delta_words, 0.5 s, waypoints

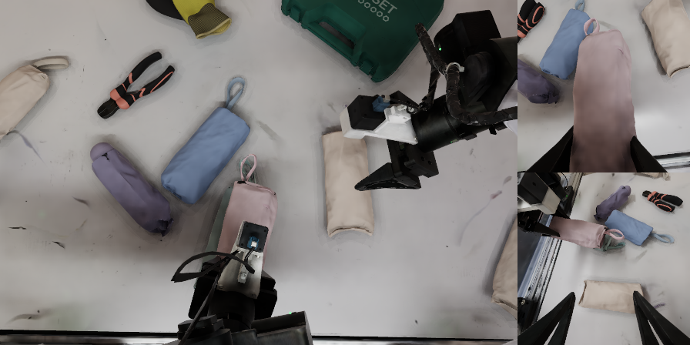R 139 581 146, -69 69 -20, -7 21 97, 77. L -32 641 -4, 2 84 54, 96 13 -24, 50. Camera 737, 0 98 21, 100 0 0

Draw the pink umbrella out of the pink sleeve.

R down 1 near 1 tipaway 0 close 1 L left 41 up 18 away 59 tipaway 4 cw 28 tipright 3 close 39
